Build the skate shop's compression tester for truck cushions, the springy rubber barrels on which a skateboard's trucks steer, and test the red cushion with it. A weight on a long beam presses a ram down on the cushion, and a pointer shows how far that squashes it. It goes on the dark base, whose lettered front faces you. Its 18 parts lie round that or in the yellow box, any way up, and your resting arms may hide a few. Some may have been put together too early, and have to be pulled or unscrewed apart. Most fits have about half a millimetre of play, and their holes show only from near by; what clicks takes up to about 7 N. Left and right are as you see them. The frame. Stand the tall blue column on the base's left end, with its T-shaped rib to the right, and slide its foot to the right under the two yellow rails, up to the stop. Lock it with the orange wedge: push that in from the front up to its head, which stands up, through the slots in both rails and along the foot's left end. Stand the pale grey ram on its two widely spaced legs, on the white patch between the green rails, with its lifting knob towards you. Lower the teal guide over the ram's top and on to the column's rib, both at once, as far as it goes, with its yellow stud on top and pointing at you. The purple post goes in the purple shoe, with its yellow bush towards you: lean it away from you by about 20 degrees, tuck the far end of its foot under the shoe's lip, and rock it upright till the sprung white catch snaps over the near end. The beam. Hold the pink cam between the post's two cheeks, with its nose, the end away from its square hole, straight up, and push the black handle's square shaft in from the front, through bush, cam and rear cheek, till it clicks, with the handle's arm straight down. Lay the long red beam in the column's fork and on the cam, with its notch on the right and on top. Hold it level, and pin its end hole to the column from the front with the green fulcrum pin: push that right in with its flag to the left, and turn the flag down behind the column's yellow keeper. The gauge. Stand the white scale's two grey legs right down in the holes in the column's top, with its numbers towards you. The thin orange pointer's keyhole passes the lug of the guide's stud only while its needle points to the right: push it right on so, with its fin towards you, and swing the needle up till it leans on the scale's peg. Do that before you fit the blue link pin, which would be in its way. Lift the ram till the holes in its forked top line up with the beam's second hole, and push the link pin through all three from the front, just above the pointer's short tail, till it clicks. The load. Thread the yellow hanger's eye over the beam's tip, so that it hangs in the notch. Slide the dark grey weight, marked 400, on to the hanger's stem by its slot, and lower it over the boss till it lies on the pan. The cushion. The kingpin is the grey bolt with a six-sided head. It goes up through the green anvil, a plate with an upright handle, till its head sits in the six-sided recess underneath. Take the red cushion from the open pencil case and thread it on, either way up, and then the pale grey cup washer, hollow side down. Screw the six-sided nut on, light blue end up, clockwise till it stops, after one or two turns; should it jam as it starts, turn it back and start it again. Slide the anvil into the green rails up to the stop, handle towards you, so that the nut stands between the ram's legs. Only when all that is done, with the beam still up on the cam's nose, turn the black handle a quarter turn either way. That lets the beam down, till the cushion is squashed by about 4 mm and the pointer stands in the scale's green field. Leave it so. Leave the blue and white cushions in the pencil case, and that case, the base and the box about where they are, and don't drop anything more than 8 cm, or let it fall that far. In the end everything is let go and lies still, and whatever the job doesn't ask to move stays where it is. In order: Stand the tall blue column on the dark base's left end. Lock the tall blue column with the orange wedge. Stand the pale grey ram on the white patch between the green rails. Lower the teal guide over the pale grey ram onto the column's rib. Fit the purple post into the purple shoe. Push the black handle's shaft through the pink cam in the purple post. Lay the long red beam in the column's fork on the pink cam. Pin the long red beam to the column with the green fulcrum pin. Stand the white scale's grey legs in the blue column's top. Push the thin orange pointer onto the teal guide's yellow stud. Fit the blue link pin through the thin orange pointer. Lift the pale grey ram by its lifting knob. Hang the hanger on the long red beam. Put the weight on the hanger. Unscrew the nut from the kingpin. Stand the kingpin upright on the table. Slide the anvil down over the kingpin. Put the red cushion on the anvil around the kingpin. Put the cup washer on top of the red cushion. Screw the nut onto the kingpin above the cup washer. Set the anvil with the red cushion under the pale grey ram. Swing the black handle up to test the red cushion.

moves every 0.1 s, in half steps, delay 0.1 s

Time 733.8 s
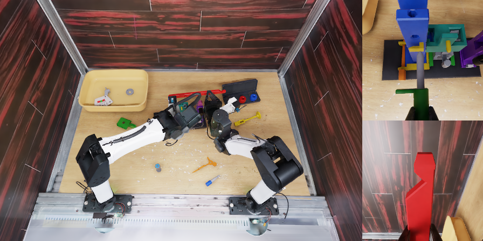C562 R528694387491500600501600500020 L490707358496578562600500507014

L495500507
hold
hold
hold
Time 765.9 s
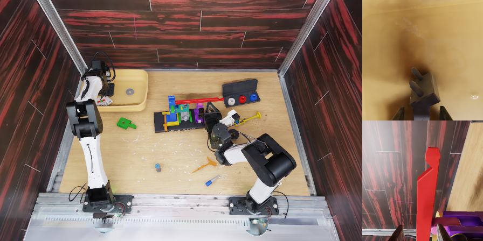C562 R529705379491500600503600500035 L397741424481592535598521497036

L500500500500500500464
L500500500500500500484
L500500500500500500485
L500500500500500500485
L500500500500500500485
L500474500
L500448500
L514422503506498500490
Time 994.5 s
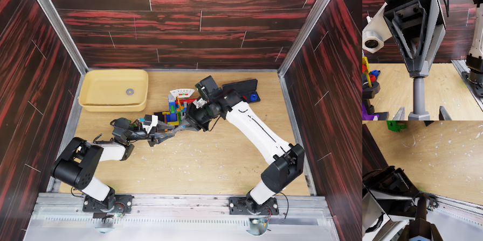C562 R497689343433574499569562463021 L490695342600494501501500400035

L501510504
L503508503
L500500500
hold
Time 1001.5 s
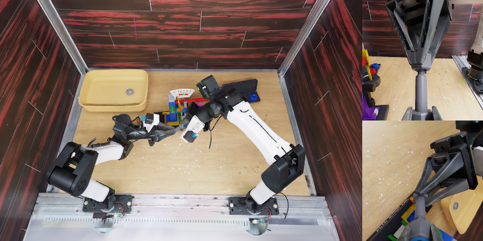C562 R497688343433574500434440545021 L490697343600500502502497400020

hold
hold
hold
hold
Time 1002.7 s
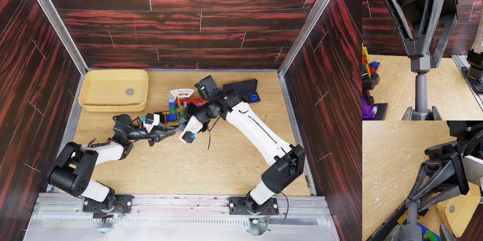C562 R495686342431572499435438544040 L490697342600500502502496400020

R508510503421584494500 L500492500
R507510505408598495500 L500494500
R507510505403604495500 L500496500
R507510505400608494500
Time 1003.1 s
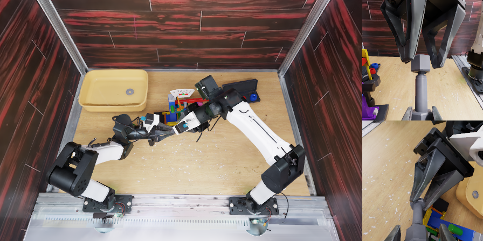C562 R496686342431573499457461581040 L490697342600500502502497400020

R507510505400608494500
R505510506398610496500
R505508506398610496500
R505510506398610496500
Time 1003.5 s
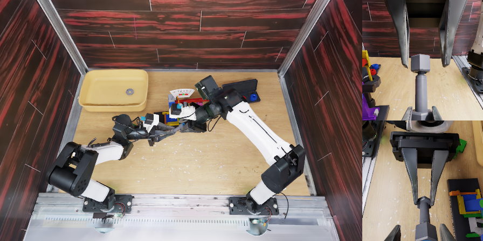C562 R496687342432573498504506600040 L490696342600499502502498400020

R505510506400610494500
R505510506400610494500
R505508506428580496500
R505508506455550495500
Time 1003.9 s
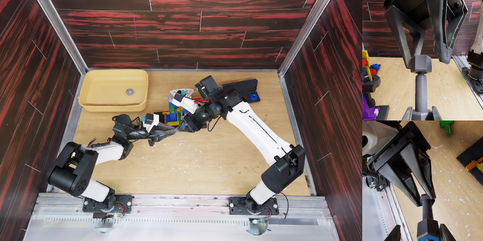C562 R496687342432573498550548572040 L490696342600499502502498400020

R505508506478528496500
R504508507489516497500
R504508507494510497500
R504508507499506496500
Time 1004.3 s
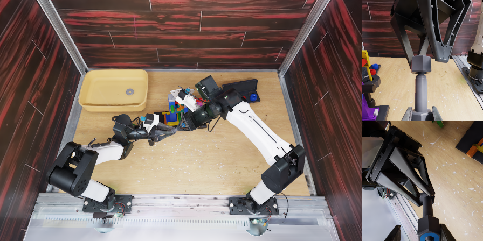C562 R496687341432573498560557556040 L490696342600499502502498400020

R504508507
R504508507
R503506506
R501506504
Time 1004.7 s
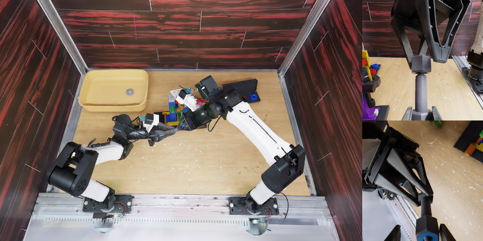C562 R497687342433574499561557555040 L490696342600499502502498400020

R501504504
R500504503
hold
hold
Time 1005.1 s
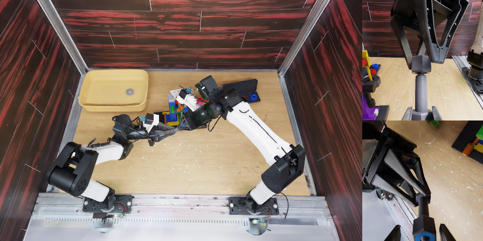C562 R497688342433575500562556555040 L490696342600499502502498400020

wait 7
R501506501
R501510504
R503510503473526500500
R501506501449552501500
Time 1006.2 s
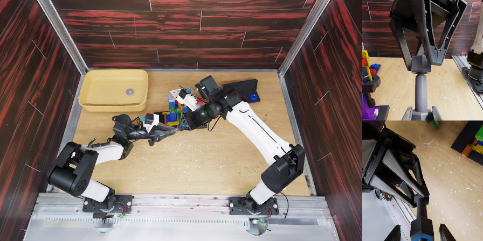C562 R497688343434575500563556554040 L490696342600499502502498400020

R500502500428576501500
R499500499418588502500
R497500497412594502500
R497500497409596502500
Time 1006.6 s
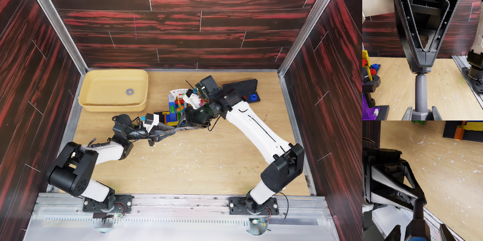C562 R497689343434575500574566513040 L490696342600499502502498400020

R499498496433570501500
R499498496457544501500
R499498496477524502494
R499498496486512502494
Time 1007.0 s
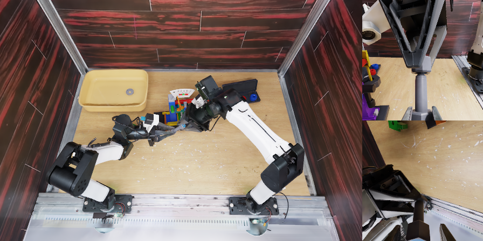C562 R497689343434575500571563470039 L490696342600499502502498400020

R499498496491508502488
R499498496494504503488
R499496496496502501488
R499496496499500501488
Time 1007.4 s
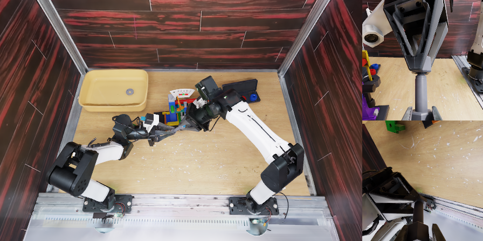C562 R497689343433575500570562464023 L490697342600500502502498400020

R502498496500500500489
R502498496500498500489
R502498496500498500494
R502498496500498500494
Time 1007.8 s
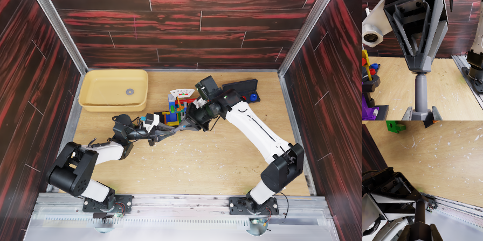C562 R497689343433574499569562464021 L490697342600500502502497400020

R502498496500498500494
R502498496500498500504
R500498497
R501498499
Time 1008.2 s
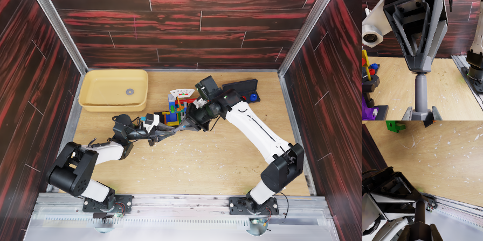C562 R497689343433574499569562464021 L490697342600500502502497400020

hold
hold
hold
hold
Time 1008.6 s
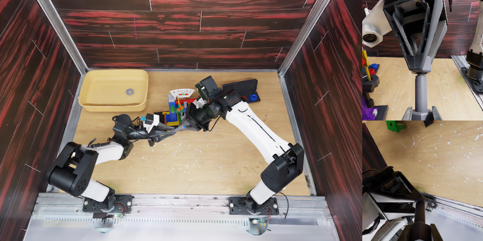C562 R497689343433574499570562464021 L490697342600500501501497400020

hold
hold
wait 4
R503494500
R506492500
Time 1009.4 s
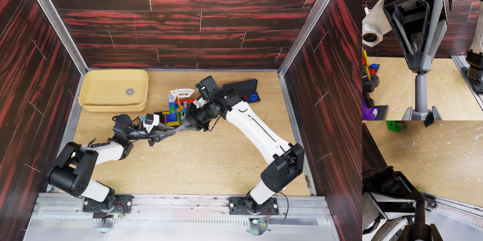C562 R497689343433574499570562464021 L490697342600500501501497400020

R504492499530468500500
R503496500559436500500
R503498500585410501500
R501498501596398501500
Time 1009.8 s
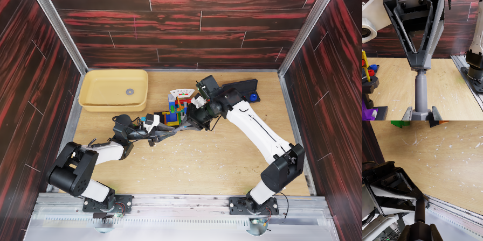C562 R498688343433574498574566485021 L490696342600499501501498400020

R501500501602392501500
R501500501606388500500
R501500501608386499500
R501500501609386500500
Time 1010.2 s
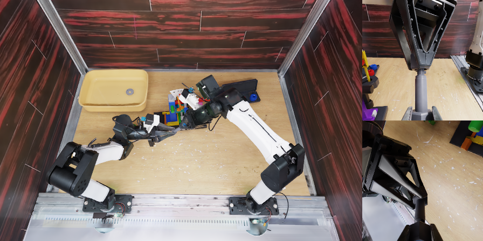C562 R497688343433574498562558553021 L490696342600499501501498400020

R501500501609384500500
R501502501609384500500
R501502501609384500500
R503502503609386500500
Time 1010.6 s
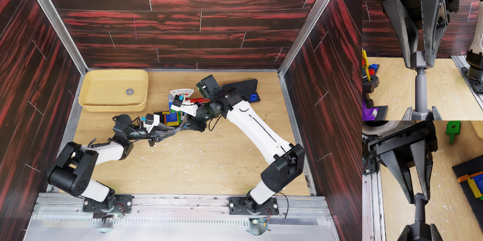C562 R497688343433574498518518597021 L490697342600500501501498400020

R503502503609386500500
R503502503609386500500
R503502503609386500500
R503502503609386500500
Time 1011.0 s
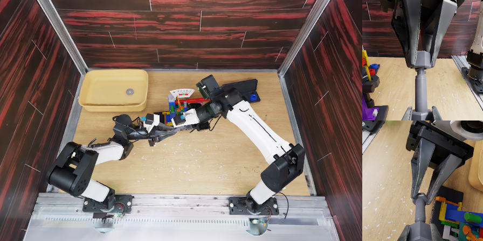C562 R497688343433574498469474592021 L490697342600500502502498400020

R503502503579418500500
R503502503548450499500
R503502503524476500500
R501502504513490499500
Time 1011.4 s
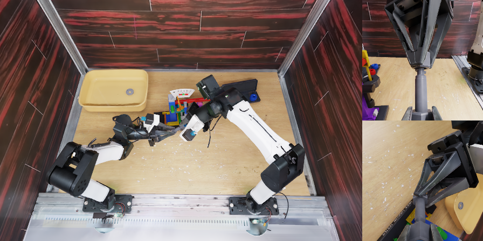C562 R497688343433574498435442550021 L490697342600500502502498400020

R501500504508496500500
R500500506
hold
hold
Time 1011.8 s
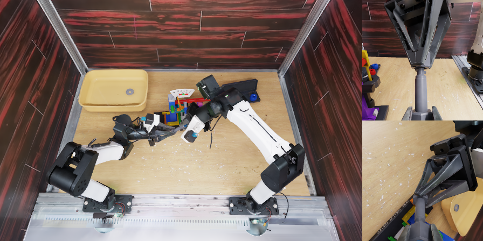C562 R497688343433574498433440545021 L490697342600500502502498400020

hold
R504498502
R510494502
R513490502
R514486501
R516484499
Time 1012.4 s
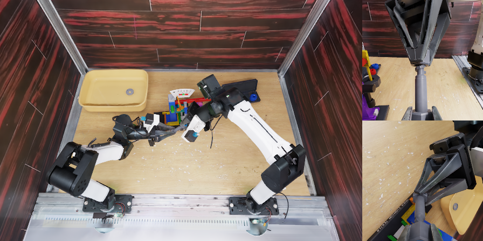C562 R498687343432574499434440545021 L490697342600500502502498400020

R517480501
R518480499
R516480496
R510486496
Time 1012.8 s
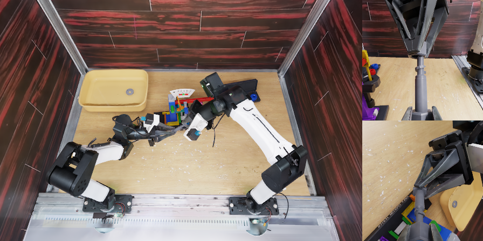C562 R500685344433574500434440545021 L490697342600500502502498400020

R506492492
R502494490
R500494492
R500492492
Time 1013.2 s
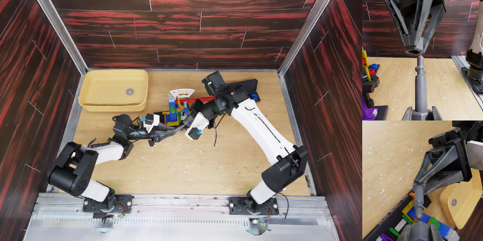C562 R501684344433574501434439545021 L490697342600500501501498400020

R500492492
R499494493
R500498494
R499498496
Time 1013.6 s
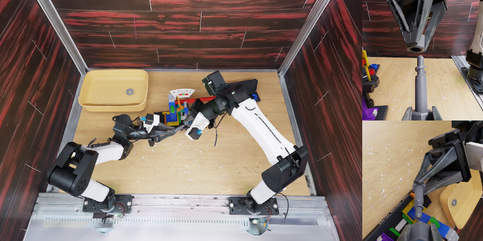C562 R501684344433574501434440545021 L490697342600500501501498400020

R497498497
R497498497
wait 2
R496480484497502497500
R496462469496504493500
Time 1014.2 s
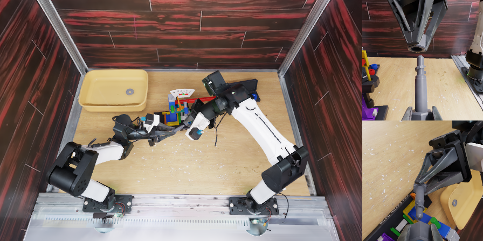C562 R502683344433574500434440545021 L490697342600500501501498400020

R496462455495510480500
R499478446490516466500
R532520470489522458500
R564552504486526456500
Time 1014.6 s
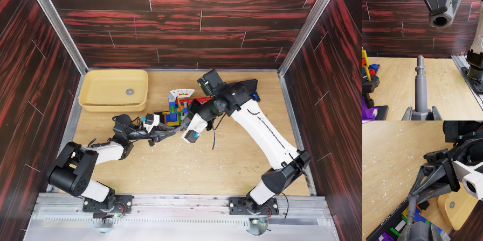C562 R499675336437577501431443545021 L490696342600500501501498400020

R580574527488526457500
R582582536490522460500
R579588536490516463500
R578590537490512466500
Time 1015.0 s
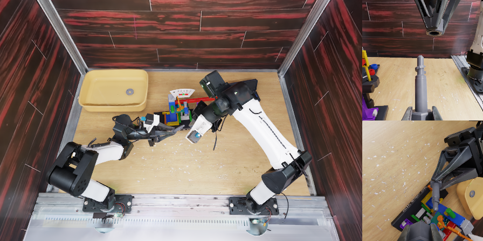C562 R508681338450586503428456555021 L490696342600500501501498400020

R555568528494508473500
R550572525495506474500
R551582526494506476500
R560594532494508473500
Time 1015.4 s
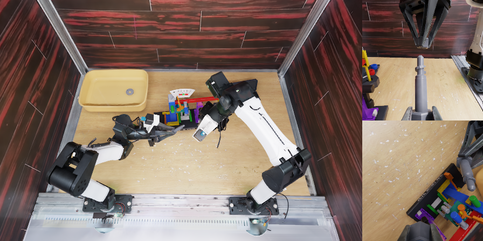C562 R517689342459591503427465559021 L490696342600500501501498400020

R547570530497506479500
R539574527498504477500
R537586523497506476500
R547606522494508473500
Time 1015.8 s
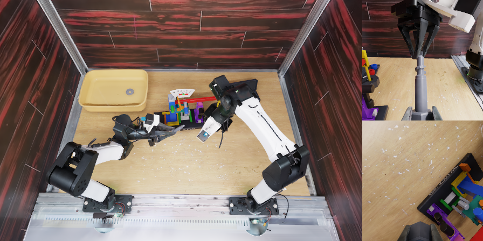C562 R523698345466594503427472562021 L490696342600500501501498400020

R543612517494510470500
R533612513497510470500
R525614507497510470500
R513612496497512470500
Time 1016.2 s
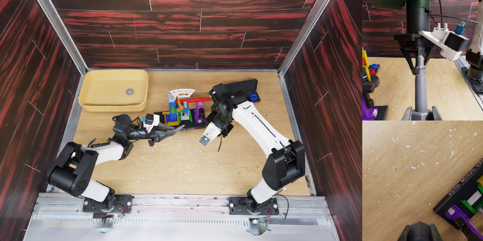C562 R528711345475597501427480565021 L490696342600500501501498400020

R498606486498510472500
R488604478498512474500
R481596471498512474500
R480586469500514476500
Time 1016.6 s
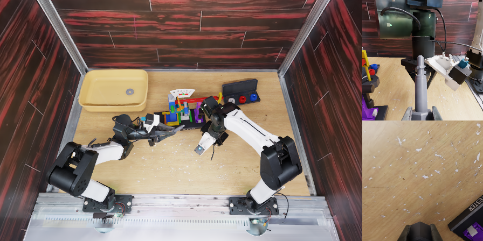C562 R527725341485599499427489567021 L490696342600500501501498400020

R479576471499514479500
R485564475499514482500
R494560481499512482500
R499554484499510484500
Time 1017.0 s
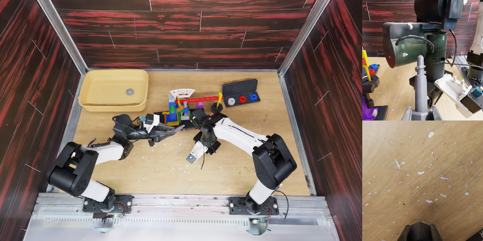C562 R520735335491600499429495570021 L490696342600500501501498400020

R505552485499508484500
R508546488498508486500
R509542489498506486500
R512542492498504486500
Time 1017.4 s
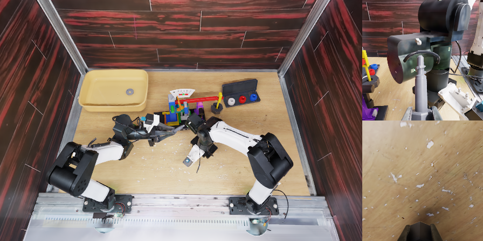C562 R518739334493600499431496572021 L490696342600500501501498400020

R516544491499504487500
R517546492498502486500
R519542494498502489500
R517536495498502489500
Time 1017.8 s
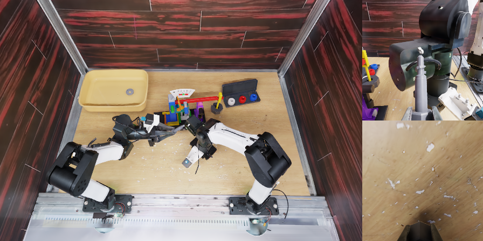C562 R518741333494600500431496573021 L490696342600500501501498400020

R519530494498502489500
R519526494498502489500
R519526491496502487500
R519526491496502487500
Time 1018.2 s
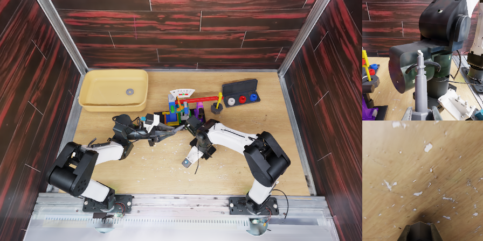C562 R518742334493600500431495573021 L490696342600500501501498400020

R519526491496502487500
R517522492498500489500
R512514495499500493500
R504504499
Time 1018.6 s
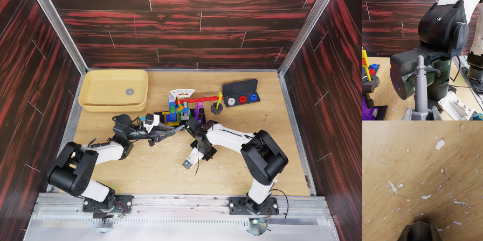C562 R519745333498600499432499573021 L490696342600500501501498400020

hold
hold
R499506499
R499510499497500503500
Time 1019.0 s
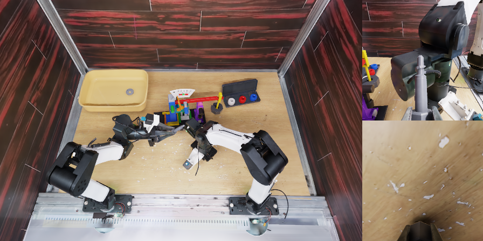C562 R520745333499600499432500573021 L490696342600500501501498400020

R499514499
R497516500496498504500
R497510500497498506500
R496506498497498506500
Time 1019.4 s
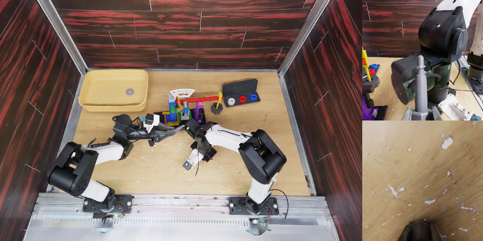C562 R520747333500600499432501573021 L490696342600500501501498400020

R500500500500500500500
hold
R501498501
R501496501
R501494501
R501494501
R501498501
R501504501
R501504501500500500514
R501504501500500500513
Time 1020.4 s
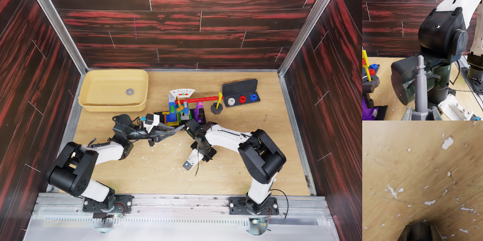C562 R520748333500600499432501573023 L490696342600500501501498400020

R501502501500500500509
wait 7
R500474500
R500450500
R510428499495508510500
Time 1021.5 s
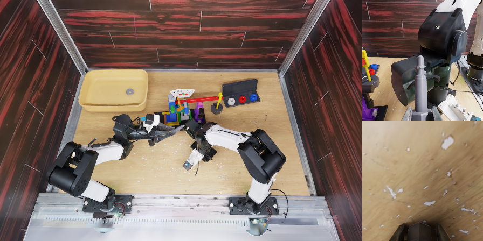C562 R520748333500600499432501573033 L490696342600500501501498400020

R514412501494514520500
R523406498490522531495
R523408492486526538495
R517412489483526543500
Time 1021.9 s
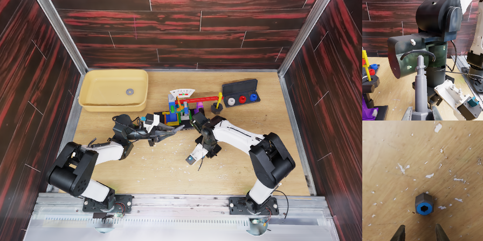C562 R524738334493600497439498579030 L490696342600500501501498400020

R510412488481526547500
R502408490481524547500
R497404494482524549500
R490398498484524550500
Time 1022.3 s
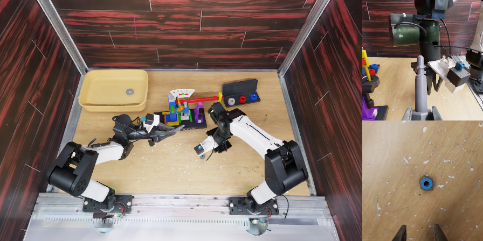C562 R529729334476597492452495588029 L490696342600500501501498400020

R489398500484526550500
R481394503482526552500
R477390505484526553500
R471386510484528553500
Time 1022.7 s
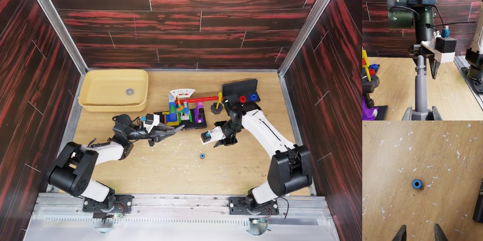C562 R530716337453588491469493595029 L490696342600500501501498400020

R466384513482530552500
R452380519482530552500
R444378525481530553500
R421380526481530550500
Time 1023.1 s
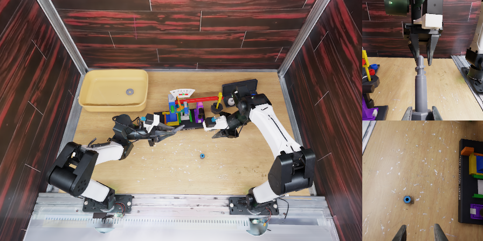C562 R527702342435576495485494599029 L490696342600500501501498400020

R404384529478528547500
R404414517484520536500
R418440505489512526500
R439462499495508518500
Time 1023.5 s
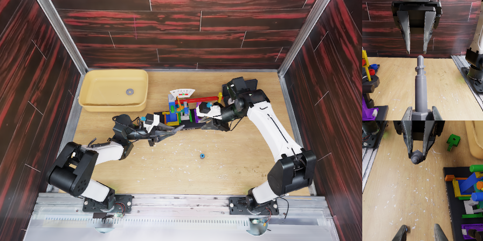C562 R516691345423564498497499600029 L490696342600500501501498400020

R455468498498506515500
R463472496501504513500
R468470494502502511500
R472470493507500510500
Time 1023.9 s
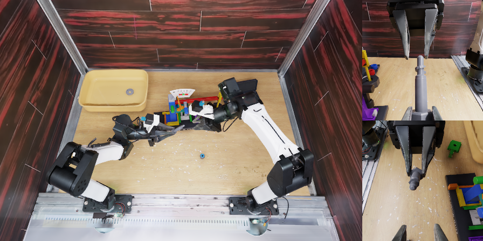C562 R508690345421561497500505600029 L490696342600500501501498400020

R475470493507500510500
R476472492507500507500
R478470493507500507500
R485472495508500506500
